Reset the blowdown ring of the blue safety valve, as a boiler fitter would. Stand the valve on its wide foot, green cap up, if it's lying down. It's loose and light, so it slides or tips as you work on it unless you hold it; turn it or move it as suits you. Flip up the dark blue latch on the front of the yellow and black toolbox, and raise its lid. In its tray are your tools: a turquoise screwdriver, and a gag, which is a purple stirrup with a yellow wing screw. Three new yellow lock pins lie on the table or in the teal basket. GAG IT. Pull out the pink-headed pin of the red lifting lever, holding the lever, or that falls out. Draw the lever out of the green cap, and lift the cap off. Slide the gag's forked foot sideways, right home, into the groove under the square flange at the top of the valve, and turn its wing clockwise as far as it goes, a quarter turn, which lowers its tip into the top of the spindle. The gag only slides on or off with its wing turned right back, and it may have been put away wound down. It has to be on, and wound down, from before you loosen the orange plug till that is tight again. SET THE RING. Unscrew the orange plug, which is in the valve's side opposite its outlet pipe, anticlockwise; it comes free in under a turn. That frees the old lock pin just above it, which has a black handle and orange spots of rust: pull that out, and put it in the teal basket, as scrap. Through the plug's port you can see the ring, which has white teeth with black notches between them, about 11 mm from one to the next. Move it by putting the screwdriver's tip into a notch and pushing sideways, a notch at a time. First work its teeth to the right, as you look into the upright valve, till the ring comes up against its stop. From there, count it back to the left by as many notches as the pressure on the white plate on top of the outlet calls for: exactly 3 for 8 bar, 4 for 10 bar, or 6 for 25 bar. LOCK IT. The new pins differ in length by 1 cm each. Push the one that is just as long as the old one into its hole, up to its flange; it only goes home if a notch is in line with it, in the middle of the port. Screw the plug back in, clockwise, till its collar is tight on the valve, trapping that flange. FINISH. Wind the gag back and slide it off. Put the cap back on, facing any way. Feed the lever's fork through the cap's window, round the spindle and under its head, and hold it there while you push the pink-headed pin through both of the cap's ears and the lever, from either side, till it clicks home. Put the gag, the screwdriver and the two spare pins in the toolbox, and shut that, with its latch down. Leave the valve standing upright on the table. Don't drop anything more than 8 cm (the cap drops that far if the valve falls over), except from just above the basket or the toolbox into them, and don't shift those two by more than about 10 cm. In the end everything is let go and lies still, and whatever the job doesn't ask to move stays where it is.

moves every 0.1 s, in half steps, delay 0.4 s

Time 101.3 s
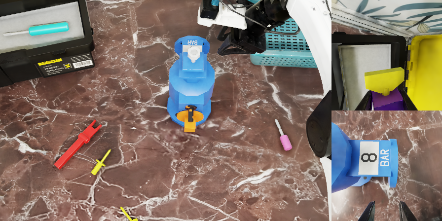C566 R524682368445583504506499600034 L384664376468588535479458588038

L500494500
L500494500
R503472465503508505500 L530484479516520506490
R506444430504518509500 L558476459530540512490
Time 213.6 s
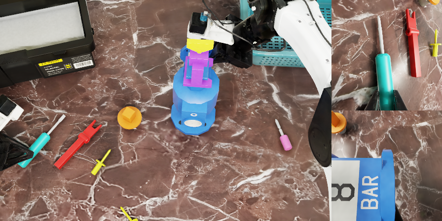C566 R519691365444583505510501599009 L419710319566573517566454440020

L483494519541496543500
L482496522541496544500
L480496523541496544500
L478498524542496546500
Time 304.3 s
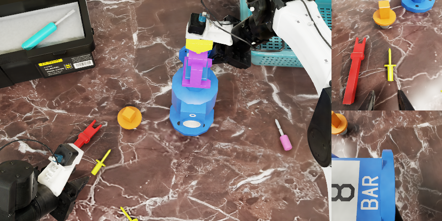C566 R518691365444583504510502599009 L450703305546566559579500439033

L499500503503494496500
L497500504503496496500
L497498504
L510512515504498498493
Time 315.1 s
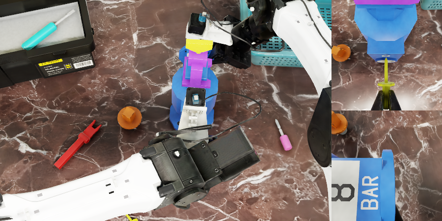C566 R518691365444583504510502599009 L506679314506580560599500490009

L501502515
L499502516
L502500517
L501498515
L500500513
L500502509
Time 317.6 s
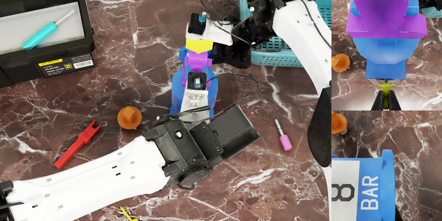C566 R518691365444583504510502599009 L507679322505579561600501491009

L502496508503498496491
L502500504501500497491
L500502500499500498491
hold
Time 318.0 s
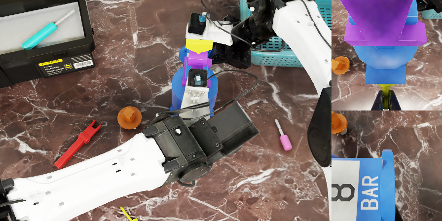C566 R518691365444583504510502599009 L507679323505579561600501490009

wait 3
L501502502499500498535
L501502502499500498535
L500500500500500500526
hold
L498502496
L498502496
L498502496
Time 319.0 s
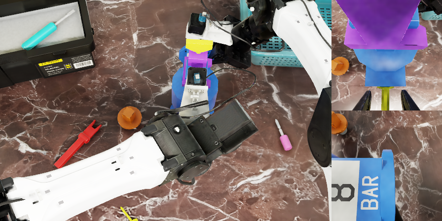C566 R518691365444583504510502599009 L507679323506579561600500491042

L496502497
L492496460
L488490419
L488486426
L489468454
L468464484502488490500
L443474492498480492500
L405488475488470490500
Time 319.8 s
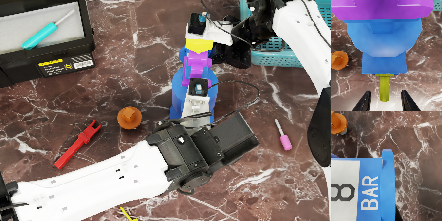C566 R518691365444583504510502599009 L507682317504581559599503488043

L382494459482464486500
L378504477473450482500
L389508500466440476500
L418514537461432474500
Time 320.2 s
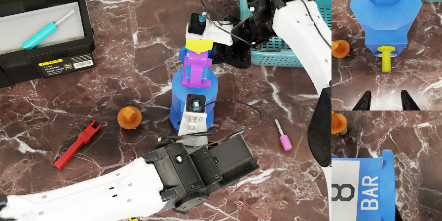C566 R518691365444583504510502599009 L504682311504582558600502491043

L433524550457430476500
L455522559456430477500
L471522565456432477500
L475518563457430476500
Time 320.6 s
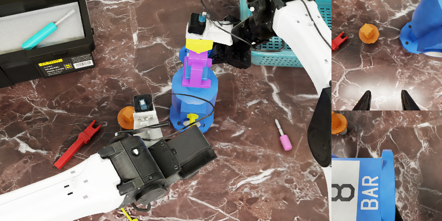C566 R518691365444583504510502599009 L486683311497588548599495516043

L475516559456430477500
L478510555456428477500
L480508554456428477500
L486504522465448483500
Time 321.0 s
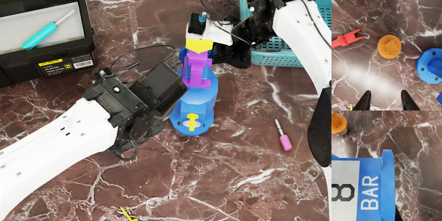C566 R518691365444583504510502599009 L477688327493596526582491556043

L493498490473470491500
L498494468481486498500
L506488471488494497500
L503490479491496500500
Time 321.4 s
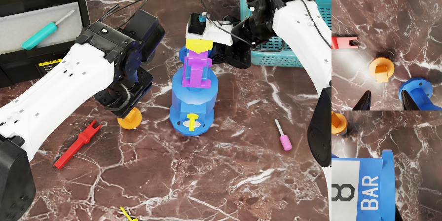C566 R518691365444583504510502599009 L474691340498599510560493580043

L503492483493496499500
L503492488
L501496493
L500498496
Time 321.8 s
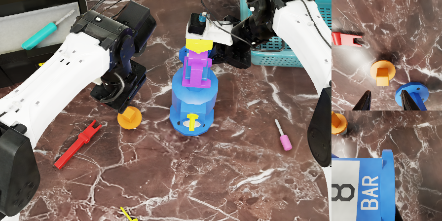C566 R518691365444583504510502599009 L472691340500600503553497585043

hold
hold
hold
L502520504
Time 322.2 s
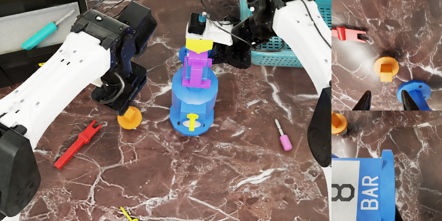C566 R518691365444583504510502599009 L473690338500600500551500586043

L504536503
L504548503500502500500
L504544503
L505540506
L505540506
L504540505
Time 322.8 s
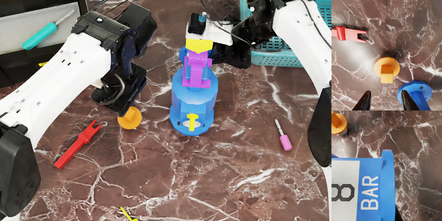C566 R518691365444583504510502599009 L473692337500600500551500586043

L504536503
L504534503
L501532502
L501534502
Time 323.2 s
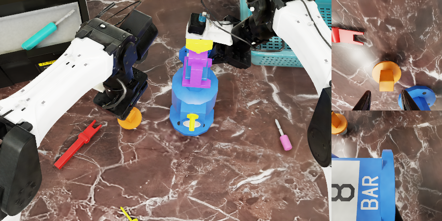C566 R518691365444583504510502599009 L473696338500600500551500586043

L500536500
L501530502
L500526500
L500520500
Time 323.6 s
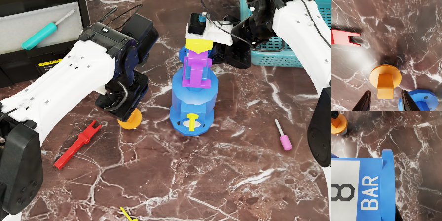C566 R518691365444583504510502599009 L473699338500600500551500586043

L500518500
L499516498
L499516498
L499516498
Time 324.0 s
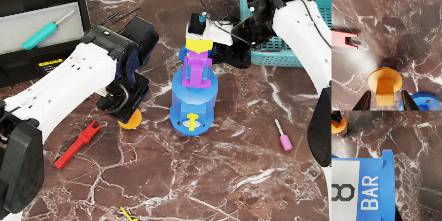C566 R518691365444583504510502599009 L474701338500600500551499586043

L500510500
L500504500
hold
hold
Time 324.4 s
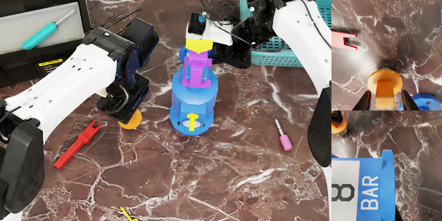C566 R518691365444583504510502599009 L473702338500600500551500586043

hold
L500498500500502500460
L498498501500502500460
L498498501500502500477
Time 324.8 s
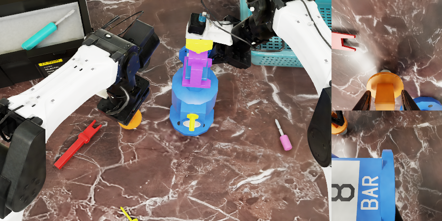C566 R518691365444583504510502599009 L474704338500600500551500586043

L500498500500500500479
L500498500500500500479
L500498500500500500479
hold
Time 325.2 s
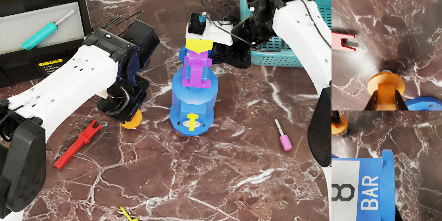C566 R518691365444583504510502599009 L474704338500600500552500585022

hold
L500492500
L500488500
L499460489512500501490
L501434479522502500490
L505430460547506500490
L510428453571506495490
L518438456586502489490
L528444475596498482490
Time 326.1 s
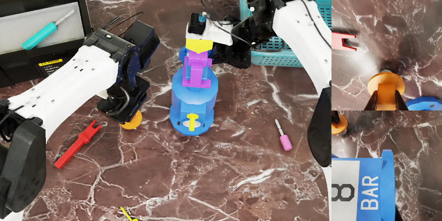C566 R518691365444583504510502599009 L473703337499600500553500585022

L538446495601492474490
L543442501601486466490
L549434505599480457490
L555424504598476446490
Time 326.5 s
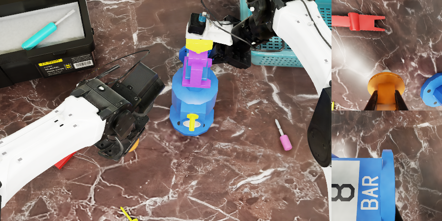C566 R518691365444583504510502599009 L473698320499597523561482577022

L557418503593472435490
L556414502587468427490
L558408501580464417490
L558406496574462411490
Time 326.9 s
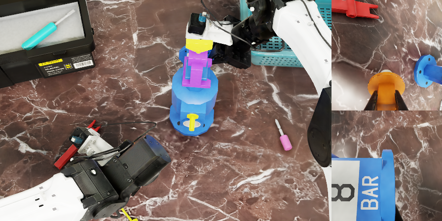C566 R518691365444583504510502599009 L477697311508580560561449561022

L558412492563460405490
L554414487554460400490
L555410489544458394490
L554412487537460389490
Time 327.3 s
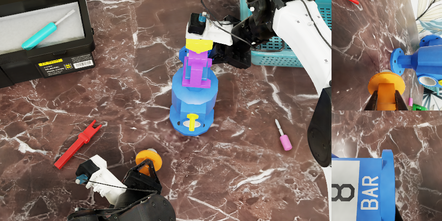C566 R518691365444583504510502599009 L486694306520550584542418539022

L556414488527460387490
L556416488522464385490
L529430495515472411490
L504450503508480438490
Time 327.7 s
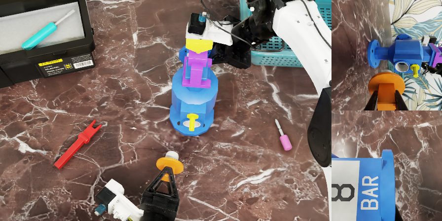C566 R518691365444583504510502599009 L496690302521521595508402520022

L488476526504486462490
L493500546501492475490
L502520559502496481490
L505530566502498486490
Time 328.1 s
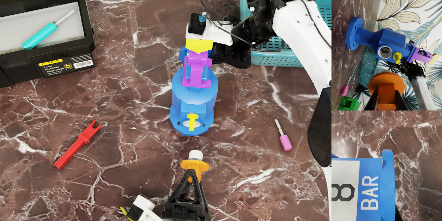C566 R518691365444583504510502599009 L506683300514503599467406507022

L512516543503502483490
L515498522503506483490
L512482507502506481490
L511480504503504483490
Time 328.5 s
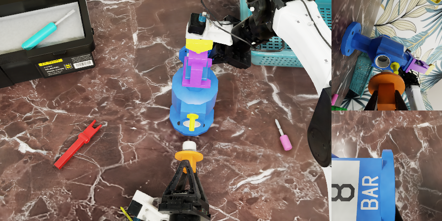C566 R518691365444583504510502599009 L504686306507502600460408504022

L508480503503504483490
L508480503504504485490
L508482503502502486490
L505486502502502490490
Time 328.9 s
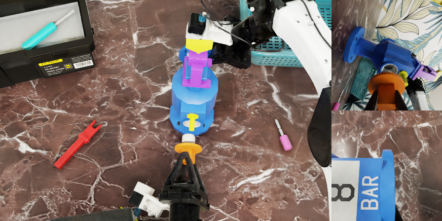C566 R518691365444583504510502599009 L504689310507502600460408505022

L503492501
L500494500
hold
hold
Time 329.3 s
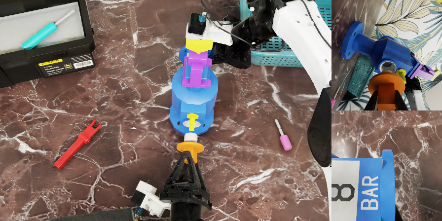C566 R518691365444583504510502599009 L505688310509501600456410504022

hold
L499500507
L499502512
L501502515
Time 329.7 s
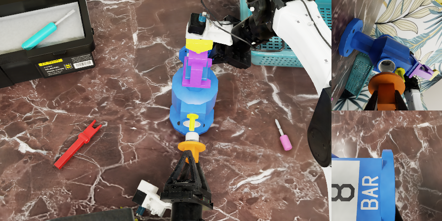C566 R518691365444583504510502599009 L506687310509500600454411504022

L500504518500502500490
L501506520
L502506519
L502506513
L503506507
L504508503
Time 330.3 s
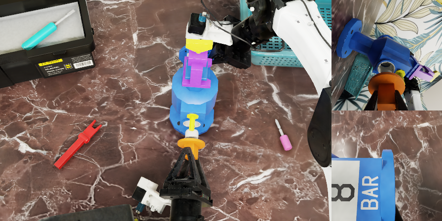C566 R518691365444583504510502599009 L506687312510500600454412504022

L502508504
L502508504
L501508502
L499508503
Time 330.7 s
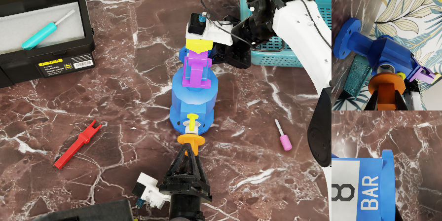C566 R518691365444583504510502599009 L506687314510500599453412505022

L499510503
L499510503
L500508500
L500508500
L500506500
hold
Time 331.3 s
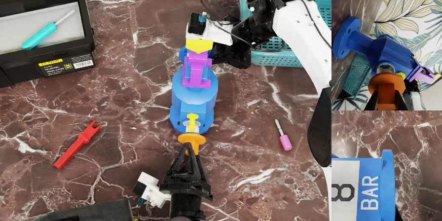C566 R518691365444583504510502599009 L506687314510499599452412504022

hold
hold
hold
L501498502
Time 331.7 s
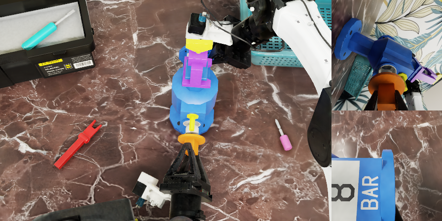C566 R518691365444583504510502599009 L506688314510500599454412505022

L501498506
L501498511
L501498515
L503500514
L503500512
L503500507
L502502504
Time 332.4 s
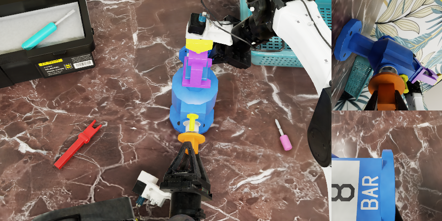C566 R518691365444583504510502599009 L506688315510500599454411505022

hold
hold
hold
L501500506
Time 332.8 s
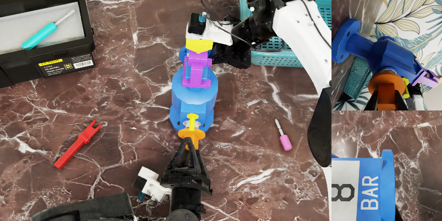C566 R518691365444583504510502599009 L506688317510500599453412505022

L502498513
L502498517
L502498517
L502498513
L502496508
L503496505
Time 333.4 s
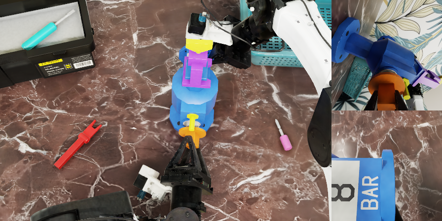C566 R518691365444583504510502599009 L506687318510500599453412505022

L503498505
L504498503502500513490
L504498505503500525490
L503496505507500561490
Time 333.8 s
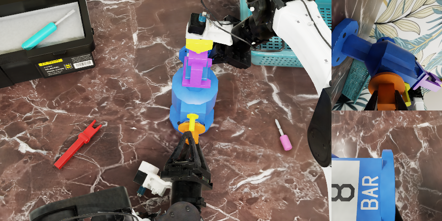C566 R518691365444583504510502599009 L506687320510500600453412505022

L503498507509500591490
L503498507511500615490
L504498509513500627490
L503498510514500635490
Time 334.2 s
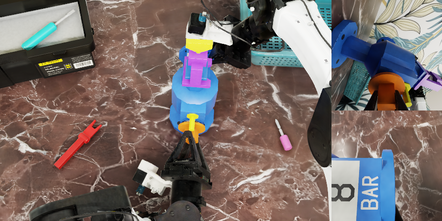C566 R518691365444583504510502599009 L506687320510500600459409504021

L504498509514500640490
L504498509515500642490
L503500507513500642490
L503500507513500642490
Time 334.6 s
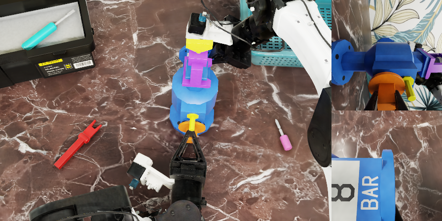C566 R518691365444583504510502599009 L506687320509500600506400499021

L503502507513500642490
L502502508513500642490
L502502508513500642490
L502502508513500642490
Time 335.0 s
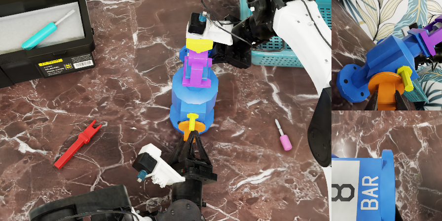C566 R518691365444583504510502599009 L506687321509500600564424494021

L502502508513500642490
L502502508513500642490
L500502509513498642490
L500502509513500642490
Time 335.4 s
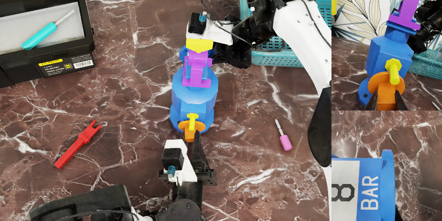C566 R518691365444583504510502599009 L507687321510500600597478491021

L499502507514498644490
L497502508512498621490
L497502508510498598490
L497502508509498578490
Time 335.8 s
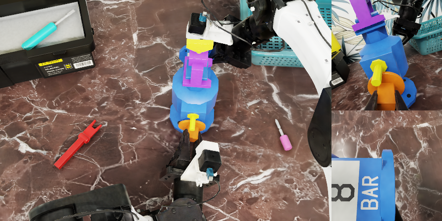C566 R518691365444583504510501600009 L507687321510500599591540491022

L496500506508498567490
L496500506507498561490
L496500506506498557490
L496500506506498555490
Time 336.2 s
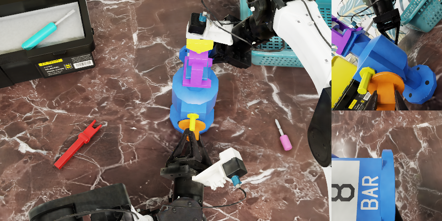C566 R518691365444583504510501600009 L507687321511500599556583494022

L496500506506498555490
L495500507506498555490
L496500506506498555490
L496500506506498555490
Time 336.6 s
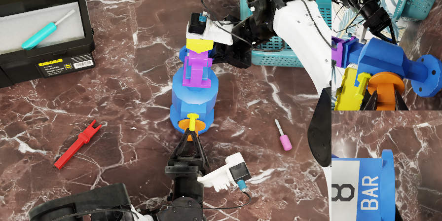C566 R518691365444583504510502599009 L507687322511500599530595497022

L496500506506498557490
L496500506506498559490
L496498506507498561490
L496498506508498563490
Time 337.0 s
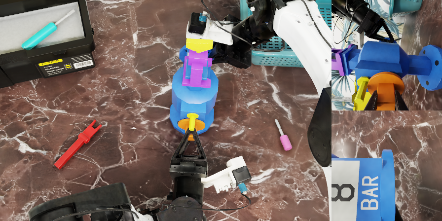C566 R518691365444583504510502599009 L507687322511500599507600499022

L496498506506498564490
L496498506506498548490
L500500500500500500490
L500500500500500500490
